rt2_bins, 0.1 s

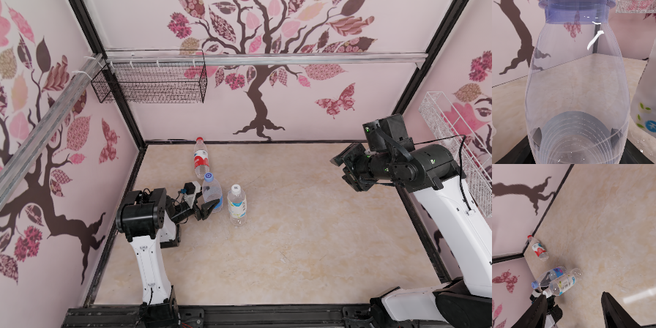R 296 -179 348, 60 25 -76, -53 -58 -62, 56. L 394 206 83, 59 -80 -4, -80 -59 2, 67. Camera -137 74 874, 65 0 -76, -1 -100 -1

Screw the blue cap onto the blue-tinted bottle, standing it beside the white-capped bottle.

0 128 128 128 128 128 128 102 128 128 127 128 128 128 0
